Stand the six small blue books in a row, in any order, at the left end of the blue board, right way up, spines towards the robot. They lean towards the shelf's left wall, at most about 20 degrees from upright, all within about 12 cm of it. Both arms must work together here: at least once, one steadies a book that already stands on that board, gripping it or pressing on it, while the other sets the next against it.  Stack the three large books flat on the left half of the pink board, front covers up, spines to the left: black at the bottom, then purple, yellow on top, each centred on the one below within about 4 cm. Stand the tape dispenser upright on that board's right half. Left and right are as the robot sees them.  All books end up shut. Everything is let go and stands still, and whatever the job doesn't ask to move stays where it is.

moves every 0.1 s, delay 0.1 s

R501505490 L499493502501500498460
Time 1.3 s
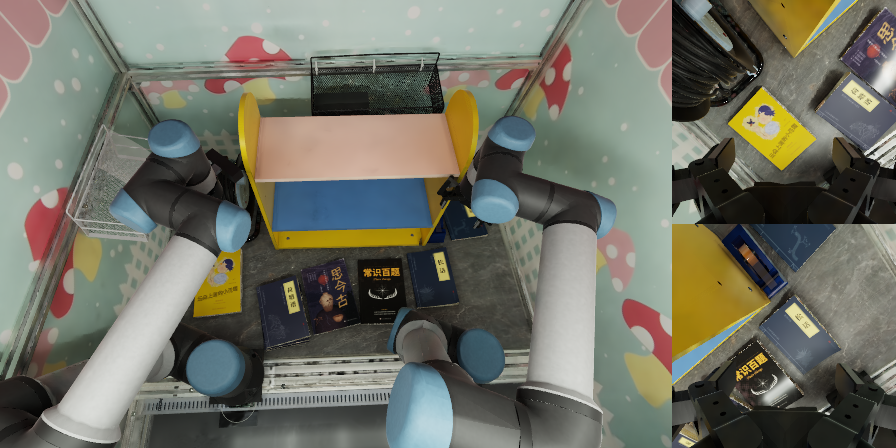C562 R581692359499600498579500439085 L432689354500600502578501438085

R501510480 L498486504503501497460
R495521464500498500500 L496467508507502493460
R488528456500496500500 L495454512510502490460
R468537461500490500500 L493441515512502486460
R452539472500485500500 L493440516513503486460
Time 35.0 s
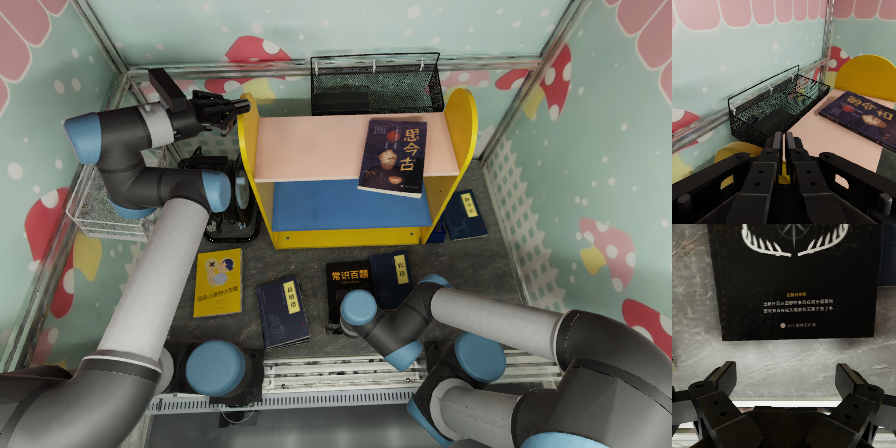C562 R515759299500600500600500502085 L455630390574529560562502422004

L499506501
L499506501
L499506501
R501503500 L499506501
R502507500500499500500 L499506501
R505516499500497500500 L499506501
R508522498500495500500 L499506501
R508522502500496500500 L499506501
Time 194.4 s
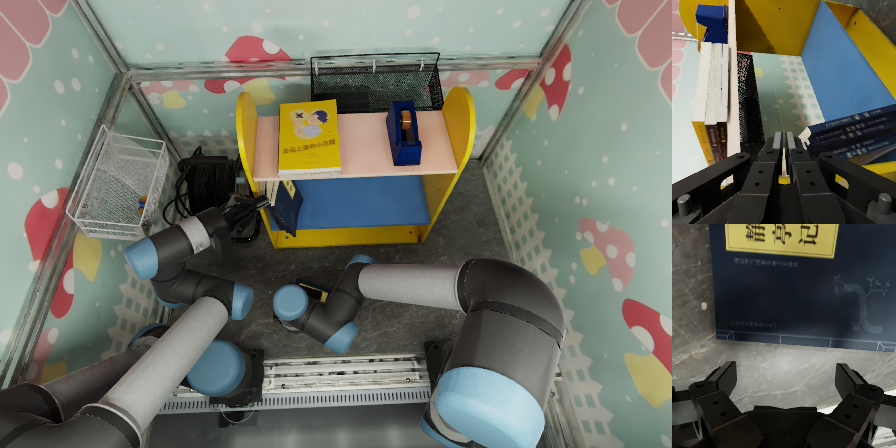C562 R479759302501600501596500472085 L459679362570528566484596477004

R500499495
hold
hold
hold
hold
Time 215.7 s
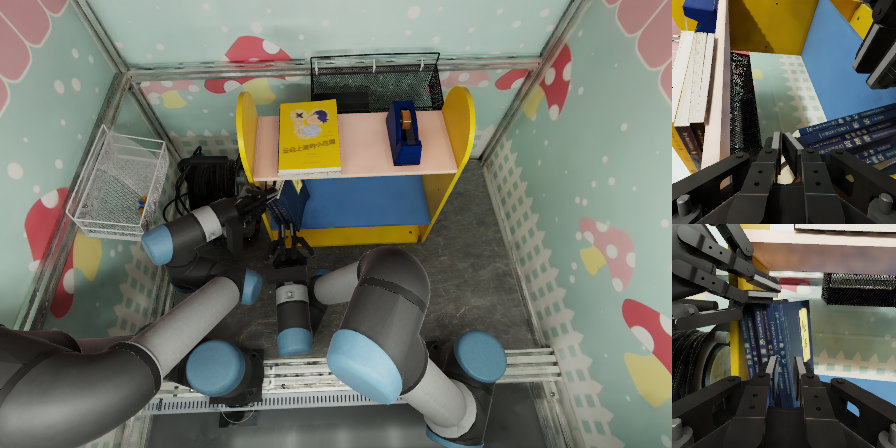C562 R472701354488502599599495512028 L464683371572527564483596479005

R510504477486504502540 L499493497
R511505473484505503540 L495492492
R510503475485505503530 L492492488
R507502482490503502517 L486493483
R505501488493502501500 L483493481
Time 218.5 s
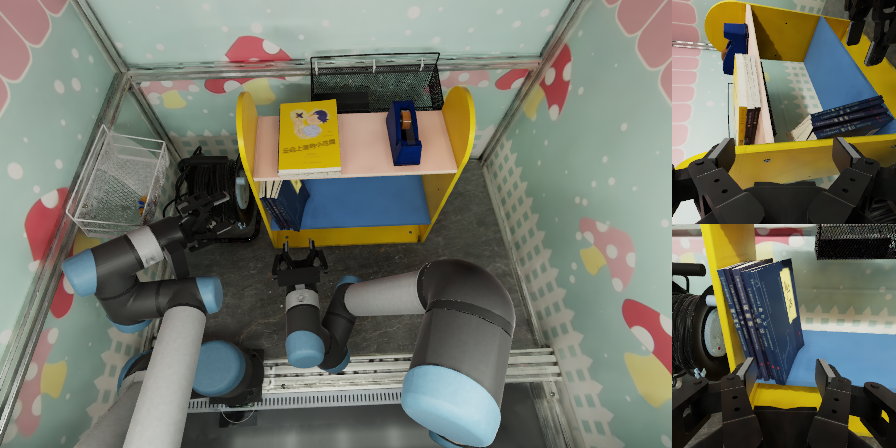C562 R481706349481528594598499520044 L444667349572528563483596478085

R528517539497474499460
R526517540497475499471
R523517540498477499487
R516515538498482499500
R510514537498486499500
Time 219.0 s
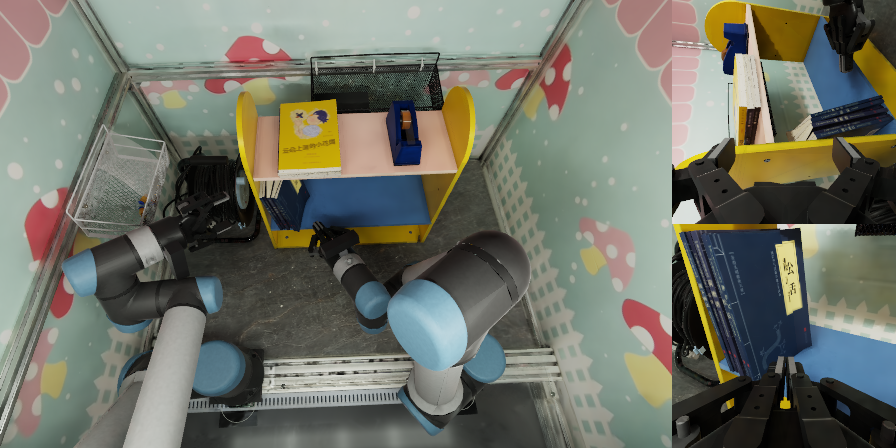C562 R491714367448533579584500555003 L444667349572528563483596478085

R501513536499491499500
R496513536499494499500
R489513535
R487512534
R484512532
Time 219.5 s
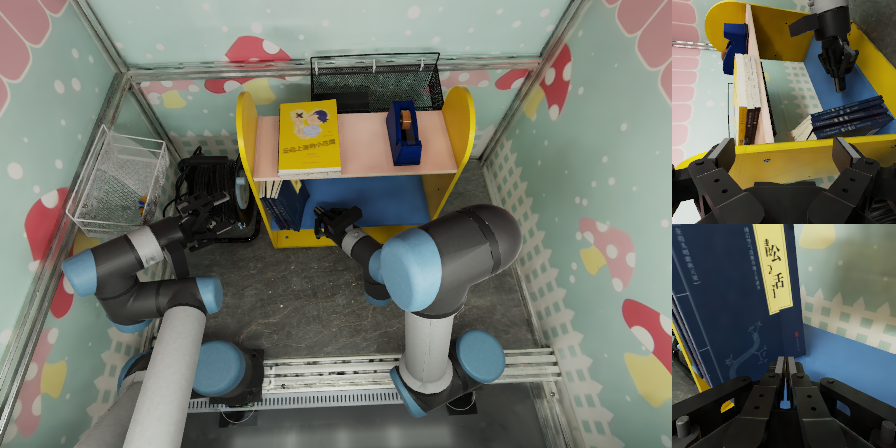C562 R488719382442534574578500562003 L444667349572528563483596478085

R484511530
R484508521
R485505513
R486503505
R487502503
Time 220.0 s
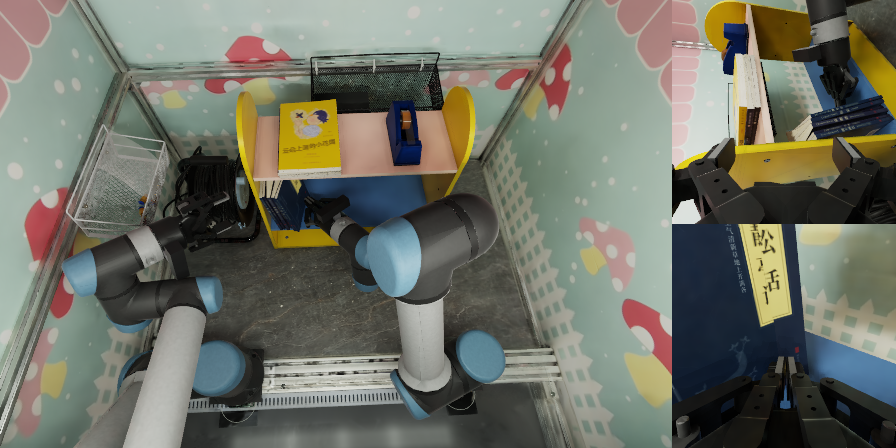C562 R481722390442534574578500562003 L444667349572528563483596478085

R490502501
R492502501
R494502501
R493502501
R494502501
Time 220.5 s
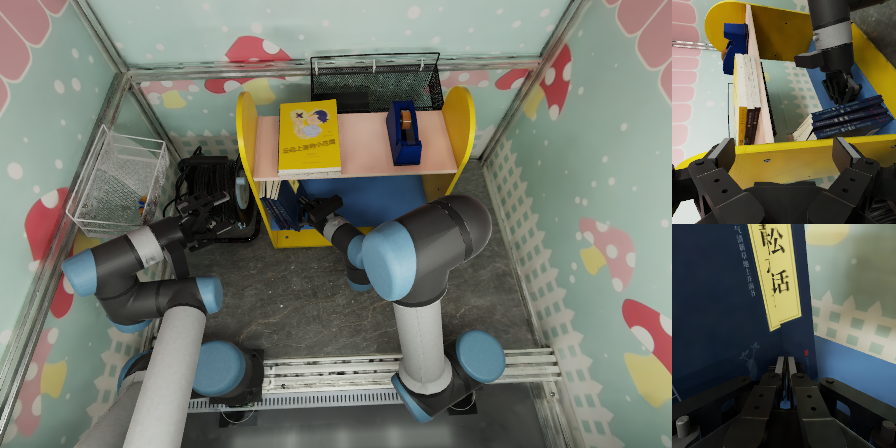C562 R477722390442534574578500562003 L444667349572528563483596478085

R494502501
R496502501
R497502501
R499502501
R499502501
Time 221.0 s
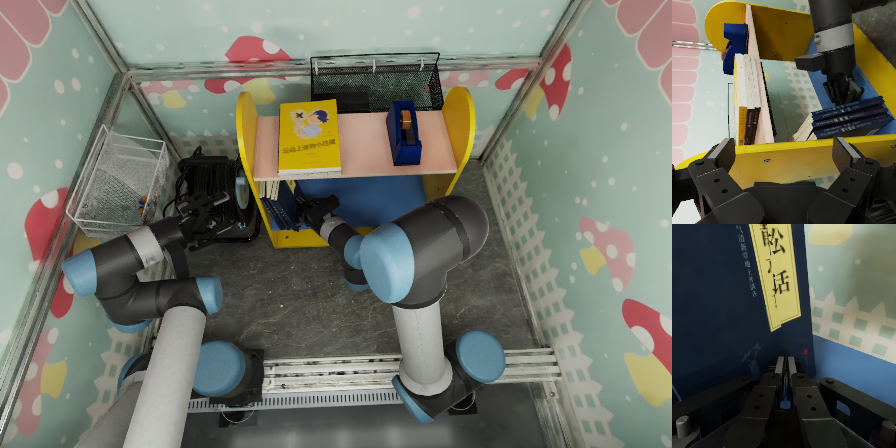C562 R475722390442534574578500562003 L444667349572528563483596478085

R500502501
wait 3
R503500499
R507499498
R515497493
R520493489
R520487475
R517483464
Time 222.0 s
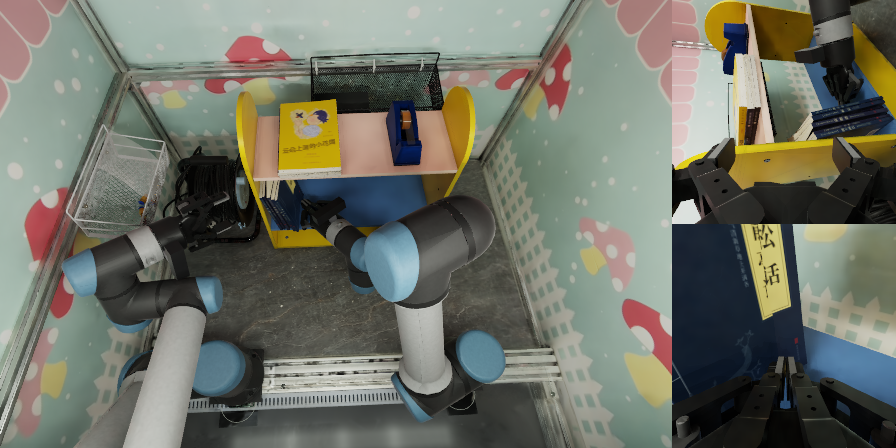C562 R481722386442535573578500562003 L444667349572528563483596478085

R514479454
R513478451502501501497
R508477449503506501540
R505478449503510502540
R500478448504515502540
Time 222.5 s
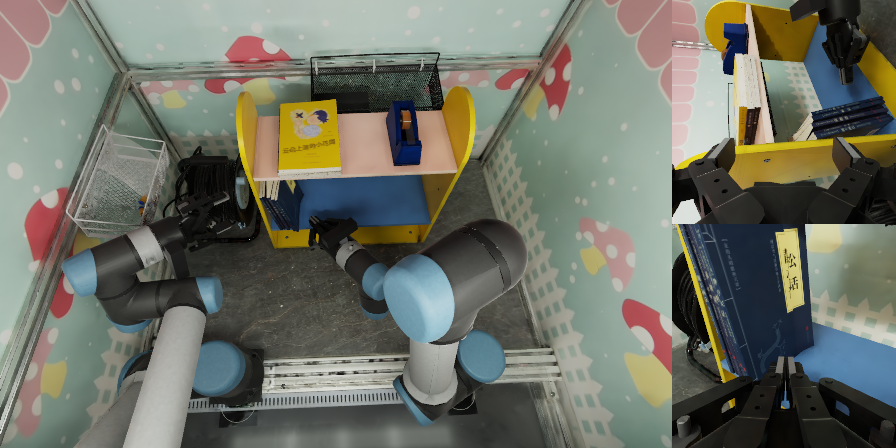C562 R487713365446533577582499557014 L444667349572528563483596478085

R499479448504518503540
R496481451505518502540
R497482457504517502540
R497487470504512502531
R499491480502508502518
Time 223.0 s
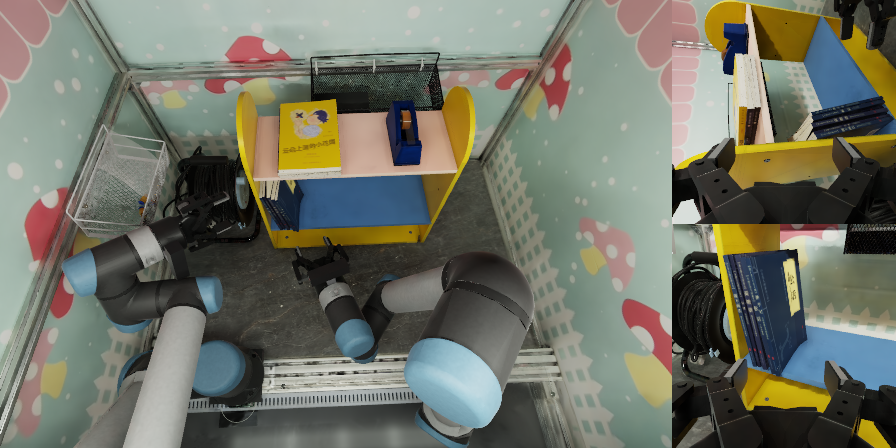C562 R487707346465528590593499536073 L444667349572528563483596478085

R500495492501503501506
R500497496
R500497500
R500497500
R500497500
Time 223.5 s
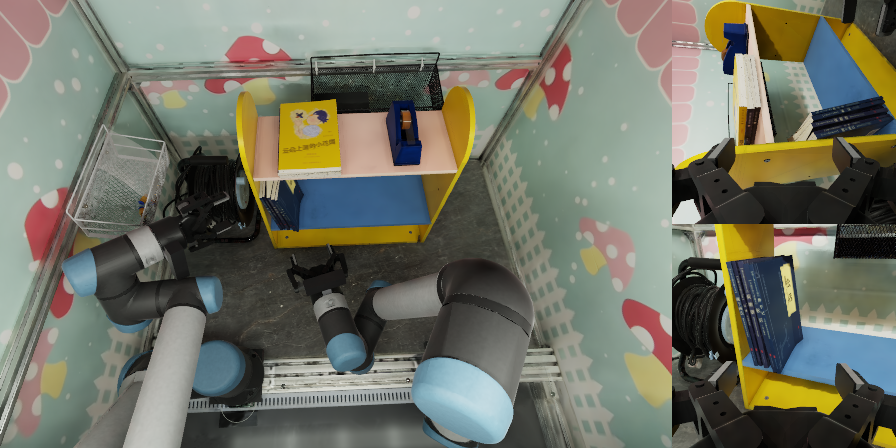C562 R486705342470527591595499532085 L444667349572528563483596478085

R500498500
hold
hold
hold
hold
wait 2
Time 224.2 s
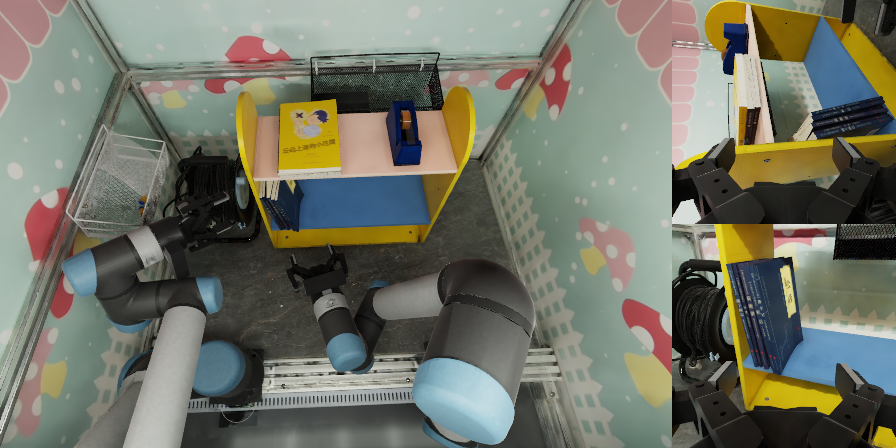C562 R486705342469526592595499532085 L444667349572528563483596478085

hold
hold
hold
hold
hold
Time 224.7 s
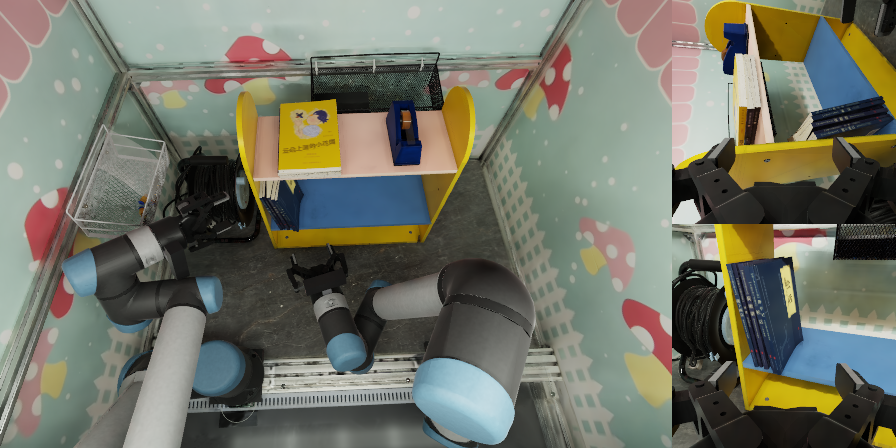C562 R486705342469526592595499532085 L444667349572528563483596478085

hold
hold
hold
hold
hold
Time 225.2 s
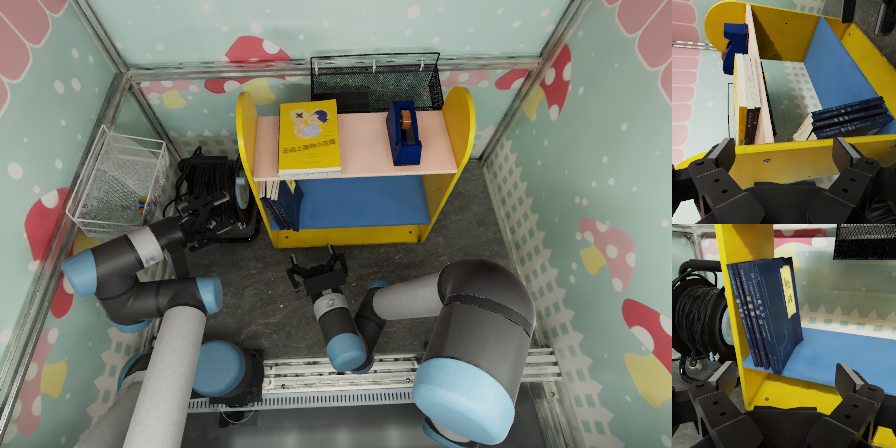C562 R486705342469526592595499532085 L444667349572528563483596478085

done
